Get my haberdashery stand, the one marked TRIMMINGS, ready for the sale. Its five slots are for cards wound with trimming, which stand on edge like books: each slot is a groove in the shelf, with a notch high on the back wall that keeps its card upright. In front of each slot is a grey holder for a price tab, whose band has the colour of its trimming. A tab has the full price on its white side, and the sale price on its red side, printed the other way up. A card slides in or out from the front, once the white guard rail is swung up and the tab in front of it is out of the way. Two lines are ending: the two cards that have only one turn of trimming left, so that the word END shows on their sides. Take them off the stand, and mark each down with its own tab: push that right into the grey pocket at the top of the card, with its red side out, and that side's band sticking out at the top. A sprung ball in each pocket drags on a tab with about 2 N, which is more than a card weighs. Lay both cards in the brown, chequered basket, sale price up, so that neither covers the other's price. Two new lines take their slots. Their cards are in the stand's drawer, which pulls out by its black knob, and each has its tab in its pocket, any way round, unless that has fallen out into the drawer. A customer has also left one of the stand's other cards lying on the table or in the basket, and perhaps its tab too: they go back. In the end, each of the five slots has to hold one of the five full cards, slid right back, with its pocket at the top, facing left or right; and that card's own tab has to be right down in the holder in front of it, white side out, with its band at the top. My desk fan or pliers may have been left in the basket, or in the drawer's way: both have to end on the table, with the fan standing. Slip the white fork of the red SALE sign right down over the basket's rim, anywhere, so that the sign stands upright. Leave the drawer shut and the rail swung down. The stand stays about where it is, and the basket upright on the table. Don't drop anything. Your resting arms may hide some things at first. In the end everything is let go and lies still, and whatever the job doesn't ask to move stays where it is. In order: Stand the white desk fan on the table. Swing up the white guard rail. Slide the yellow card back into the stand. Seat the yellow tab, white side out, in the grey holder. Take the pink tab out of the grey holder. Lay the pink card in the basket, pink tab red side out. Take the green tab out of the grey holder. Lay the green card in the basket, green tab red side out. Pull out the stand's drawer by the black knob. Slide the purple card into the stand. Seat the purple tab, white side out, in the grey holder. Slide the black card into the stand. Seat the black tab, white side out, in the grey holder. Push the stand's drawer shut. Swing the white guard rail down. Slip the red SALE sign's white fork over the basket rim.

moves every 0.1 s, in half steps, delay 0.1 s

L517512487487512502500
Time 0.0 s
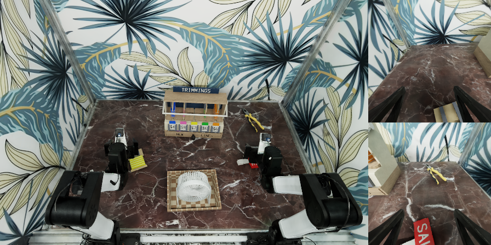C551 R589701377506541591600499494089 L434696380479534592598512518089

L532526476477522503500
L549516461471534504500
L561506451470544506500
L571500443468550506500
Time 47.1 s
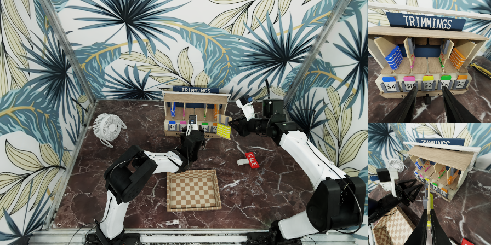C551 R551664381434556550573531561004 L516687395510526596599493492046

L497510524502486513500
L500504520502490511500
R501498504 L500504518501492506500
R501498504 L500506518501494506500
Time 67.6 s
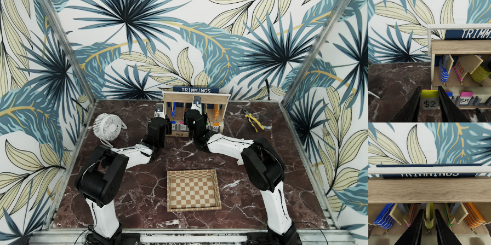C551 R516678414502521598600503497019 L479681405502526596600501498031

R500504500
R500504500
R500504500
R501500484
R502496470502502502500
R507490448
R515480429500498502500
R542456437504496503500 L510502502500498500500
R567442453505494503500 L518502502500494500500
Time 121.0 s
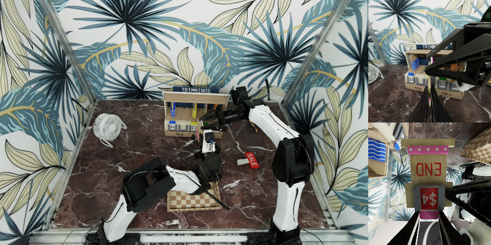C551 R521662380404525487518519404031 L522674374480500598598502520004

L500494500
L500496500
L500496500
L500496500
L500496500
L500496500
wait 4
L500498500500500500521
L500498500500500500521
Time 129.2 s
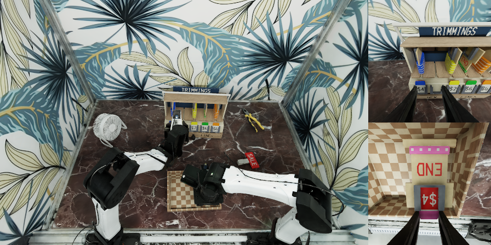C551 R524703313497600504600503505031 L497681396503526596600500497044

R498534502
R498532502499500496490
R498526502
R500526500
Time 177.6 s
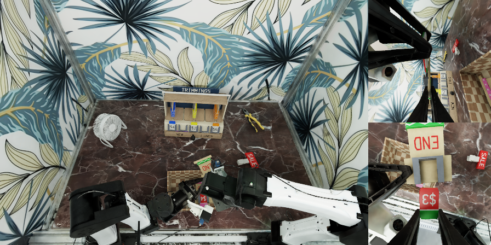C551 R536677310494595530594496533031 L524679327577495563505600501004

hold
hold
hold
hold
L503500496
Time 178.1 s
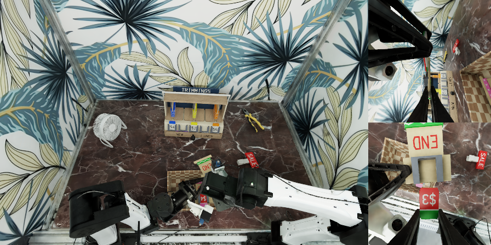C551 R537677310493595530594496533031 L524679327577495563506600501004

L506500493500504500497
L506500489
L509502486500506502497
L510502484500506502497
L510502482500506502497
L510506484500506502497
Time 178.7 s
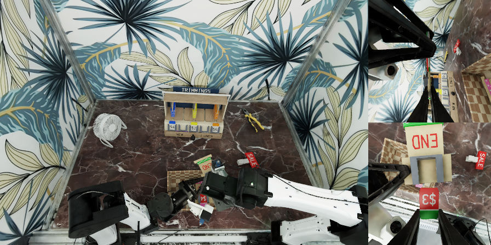C551 R537677310494595531594496533031 L524678326577494563507600502004

L509508487499506504497
L506508491
L506508491
L506508493
L506508493
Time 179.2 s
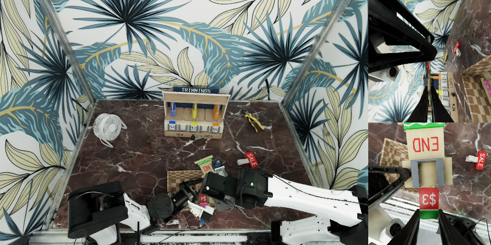C551 R537677310494595531594496533031 L524677326578494562507600502004

L506508493
L504506493
L503504495
L503502496
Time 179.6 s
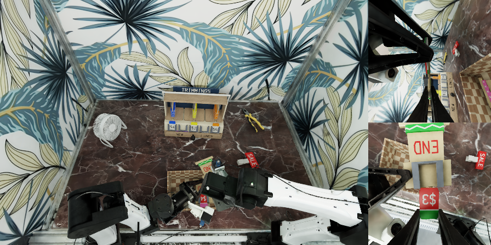C551 R537677310494595531594496533031 L525678325578495562506600501004

hold
hold
hold
hold
hold
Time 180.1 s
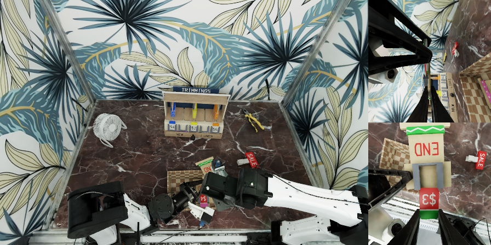C551 R537677310494595531594496533031 L525678325579495561505600501004

hold
R498500502 L503500495
R497498504502500500490 L504500489500504500497
R493498507504502503490 L510500482502508498497
R489496512507502504490 L513500478502512498497
R490496510507502504490 L513500474502512498497
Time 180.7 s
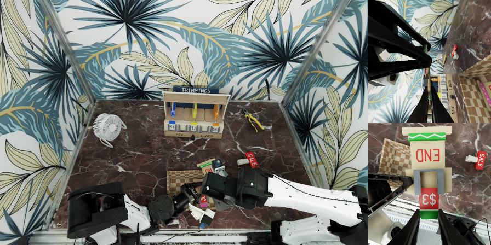C551 R537677310494595531595496532031 L526678323581495559505600501004

R490496510505500503490 L514500472502512500497
R490496510505500503490 L517500465502514500497
R487496512505500505490 L518500461502516500497
R487496514505502505490 L521500455502518498497
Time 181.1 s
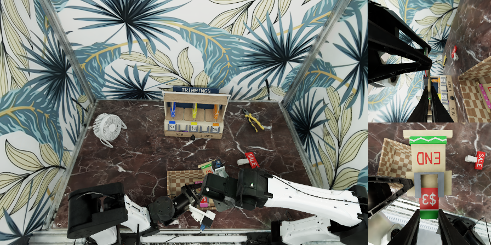C551 R537677309494595531594495533031 L527678322581495558505600501004

R485496515507502507490 L522498453502520498497
R485496515507502507490 L521498457502520498497
R485496513505502507490 L515498466502516498497
R486496509503500505490 L514500470502516498497
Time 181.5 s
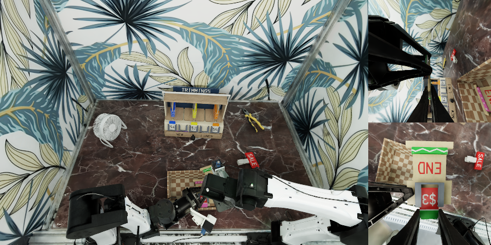C551 R537677310494595532594495533031 L528678319583495556506600501004

R491498502502500502490 L511500476502512500497
R497500495498498500490 L508502483502506500497
R500502492494498499490 L505502487
R500502492 L504502489
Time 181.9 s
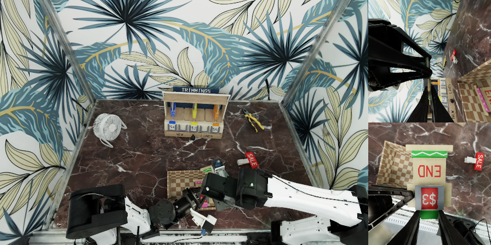C551 R537676311494594533595495532031 L528678318583495556506600501004

R500502492 L504502489
R500502492 L504502489
R500502492 L504502489
R500502492 L505502487
R500502492 L504502489
R500502492 L504502489
R499500494 L504500489
R499500494 L504500491
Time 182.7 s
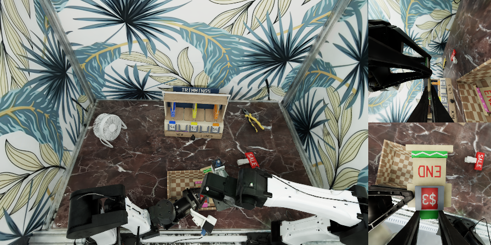C551 R537677310494595532595495532031 L528678318583495555505600501004

R499498496 L504498491
R498498498 L504498493
R496498499 L501496494
R496498499 L501498496
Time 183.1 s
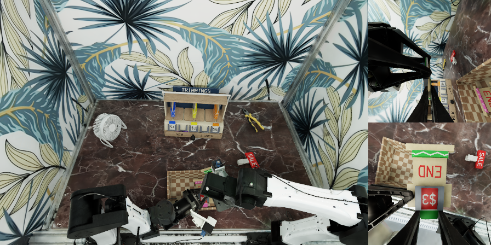C551 R537677310495595530594495532031 L528679317584495555505600501004

L503498496
L503498496
L503498496
L503498496
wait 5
L502498498498500500521
L502498498498500500521
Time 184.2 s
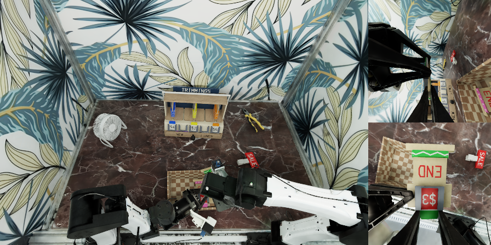C551 R537677310494595530594495532031 L529678317584495553505600501006

L499500504498496500515
R506502499 L488502526498486500500
R506502499 L488502526498486500500
R506502499 L488502526498486500500
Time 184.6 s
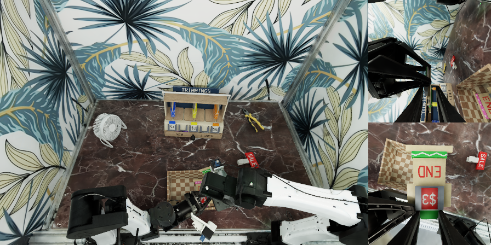C551 R536676310493595531594496533031 L530678314587494549506600502023

R506502499 L489502524498486500500
R506502499 L492502521498488500500
R516502503 L481506514496488501500
R527502510 L472508507492490500500
R525502507 L457510520481486494500
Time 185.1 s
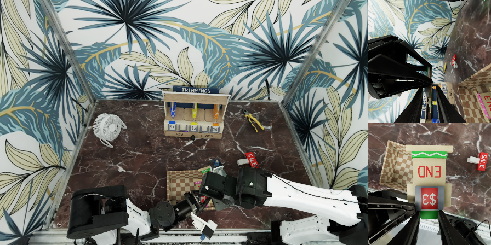C551 R535676311492595531594497533031 L530677314586493551507600501023

R526504501 L446514534471482490500
R524504493499498494490 L438518555462476486500
R522506492497498493490 L435522566456472485500
R524506493497498493490 L435530570452470484519
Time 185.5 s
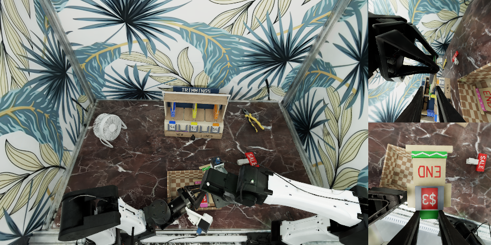C551 R535676312491594532595498532031 L523675320581491558517598491023

R524506493497498493490 L437538569452470484519
R522506492497498493490 L441548569450472486510
R518504493497500493490 L443552568450472486500
R511504496 L445552568450472484500
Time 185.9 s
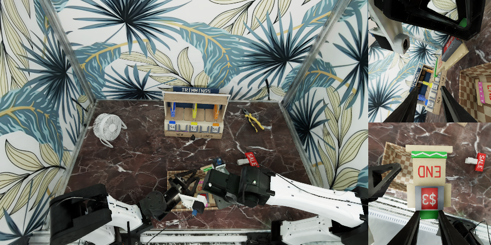C551 R537676311493595531594497533031 L514676333569496572533591474041

R507504497 L449548567451472482500
R502502498 L453546568453470482500
L457542569453470480500
L460542567453470478500
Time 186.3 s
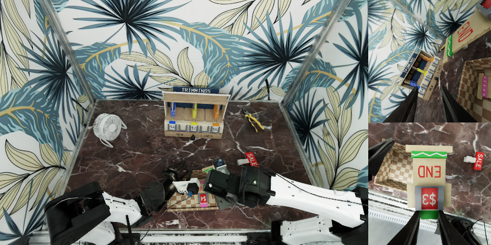C551 R538676311494595531594495533031 L508680342560504580545581463041

L458548567451470480500
L460554567451470480500
L460562565449472481500
R471514502495508505490 L463566560450472484500
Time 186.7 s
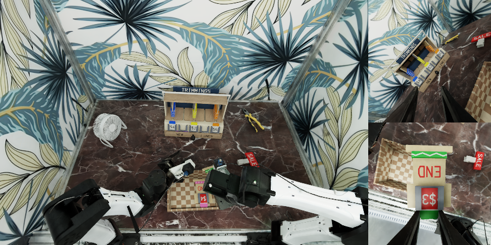C551 R538676311494595530594495533031 L503682354548512587563565457041

R444528503492516509490 L464566554450474484500
R440526502492518511490 L474556536460482488500
R426526503491520513490 L475556532461484490500
R418522502491522514490 L476556530461484490500
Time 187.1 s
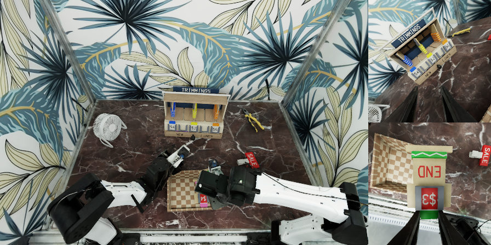C551 R533682311498597526596495527031 L498687364537524589576548455041

R414520503491520514490 L477552530463484490500
R410528500489520512490 L475552532463482490500
R409530498490520510490 L473552531462482488500
R411528496490520510490 L474550529463482490500
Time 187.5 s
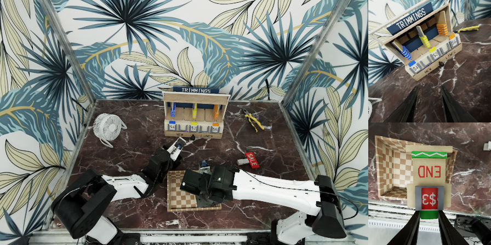C551 R523688312499598521598497518031 L496690370533532589582537456041

R411532496488518508490 L471552531460480488500
R411532496488518508490 L471554531458478487500
R423524496491514506490 L473552523461482490500
R437520497495510505490 L469554522459480490500
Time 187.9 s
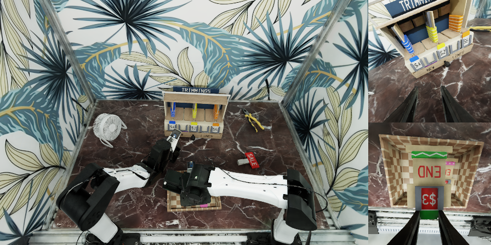C551 R511694313500599516600499509031 L493692378527542587589523461041

R450514496497506504490 L465556523456478487500
R464506497497504504490 L470548516463482490500
R474502497 L471544514465484491500
R485498495 L474542509467486493500
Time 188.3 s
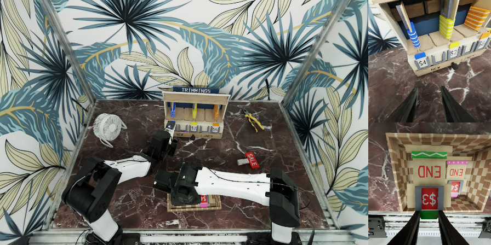C551 R505697313500599513600499506031 L489695384523551583594510468041

R487494495 L473538513467486493500
R486494497 L474536509473488494500
R486494497 L477532501478490498500
R491498496 L482530498482494500500
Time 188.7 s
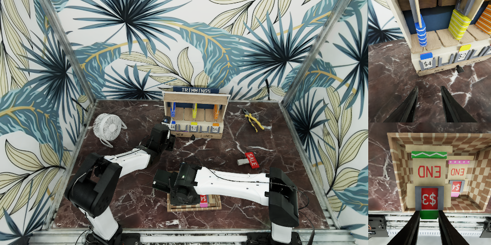C551 R504697313499599513600500505031 L486696388521557579596501474041

R497502495 L484524501485494503500
R501502496 L485518505487494502500
L483516505489494502500
L483518503489496504500
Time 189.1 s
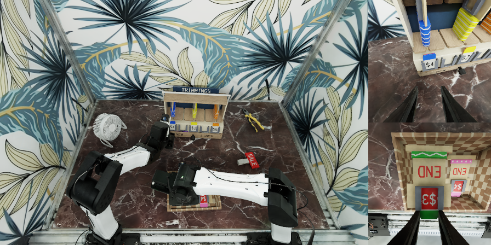C551 R503697313499599513600501505031 L486696390520559578597498476041

L484520499489496504500
L487520495489498506500
L487522491489498506500
L487522491491498506500
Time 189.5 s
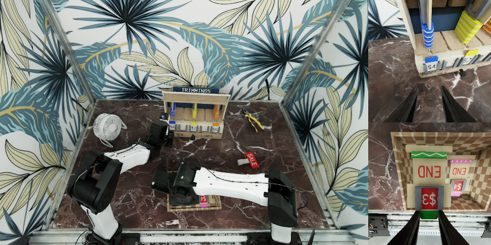C551 R503697313499599513600500505031 L485696392520559578597498477041

L487522491491498506500
L487522491491498506500
L489520492491500504500
L493514494495500503500
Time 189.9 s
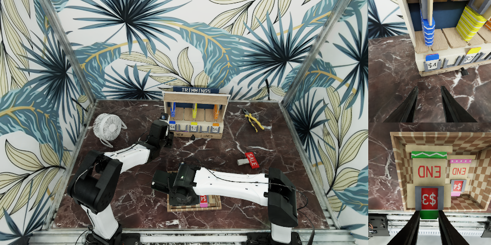C551 R503697313499599513600500505031 L484698391519562576597498478041

L496506497
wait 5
R495504503502500502490
R491510504504500503490
R489524506505500505490
R489538506507500504490
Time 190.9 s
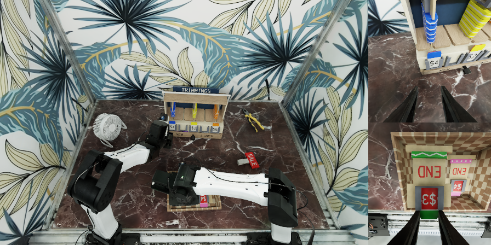C551 R503697313498599513600501505031 L483698391518562576598498478041

R495554505508500500490
R499556506509500498490
R500552508509502498490
R502546511509502498490
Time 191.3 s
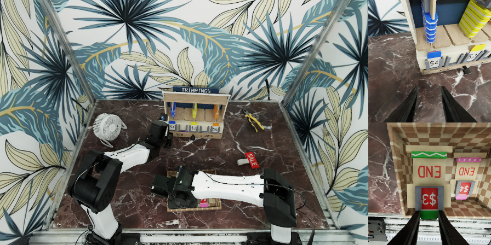C551 R502703312497599514600502506031 L483698391518562576598498478041

R504538509507502497490
R506536509507502495490
R509534508507502495490
R509532506507500495490
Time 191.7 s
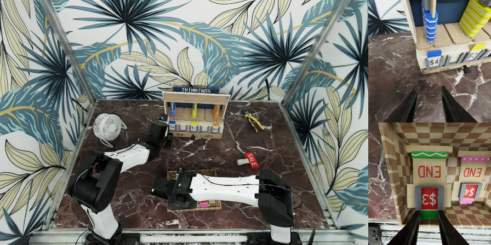C551 R501706312497599515600502506031 L483699390518563576598499478041

R513530505506500493490
R516530503504500493490
R515526505504500493490
R515524505504500493490
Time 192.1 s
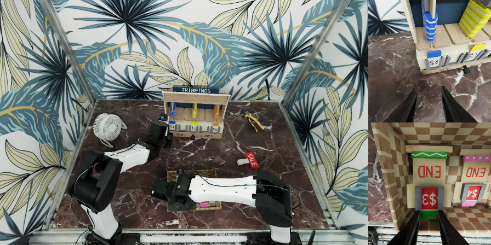C551 R502709312498599516600501506031 L483699390518562576598499478041

R513520505504500493490
R513518505505500495490
R513516507505500495490
R513516507505500495490
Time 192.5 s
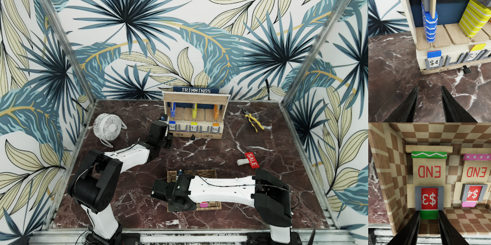C551 R502710312499599516600500506031 L483699390518562576598499478041

R509510506
R505508505
R504504503
R502504500
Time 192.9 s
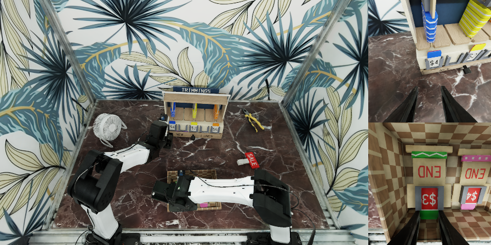C551 R503711313500598518600499506031 L483699390518562576598499478041

hold
hold
hold
R500500498498500500514
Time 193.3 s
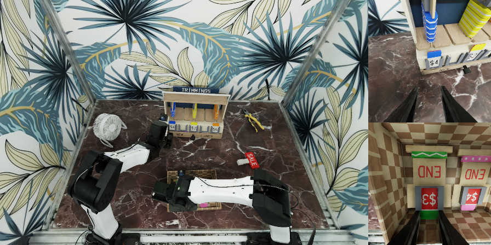C551 R503711313500598518600498506031 L483699390518562576598499478041

R500500498498500500513
R500500498498500500510
hold
hold
